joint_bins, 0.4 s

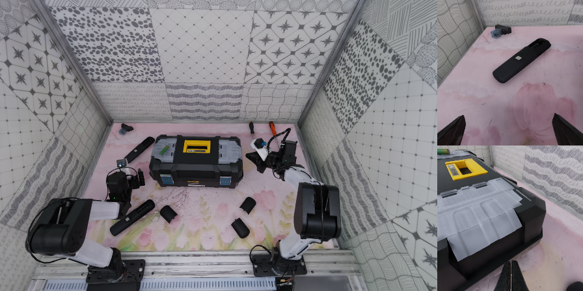R joints -8 95 53 2 -54 -37, 413 -222 151, 54 74 -39, 81 -58 2, 0. L joints -4 91 22 45 -17 1, 381 332 74, 87 24 -43, 20 -97 -12, 92. Camera -86 -51 896, 60 -4 -80, -3 -100 2

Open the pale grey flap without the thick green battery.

128 128 128 127 127 127 0 128 128 128 128 128 128 255
